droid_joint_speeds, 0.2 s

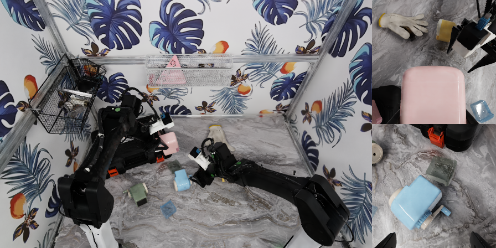R joints 38 97 61 -12 -16 -11, 324 1 108, 34 61 -72, 83 -56 -8, 77. L joints -11 105 109 -75 39 59, 374 133 257, 14 -66 -74, -97 -24 3, 54. Camera -96 56 872, 67 -1 -74, -2 -100 0

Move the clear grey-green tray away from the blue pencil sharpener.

[0.22, 0.48, 0.72, -0.51, 0.39, 0.34, 0.13, 0.20, -0.08, -0.03, 0.17, -0.08, -0.33, 0.86]
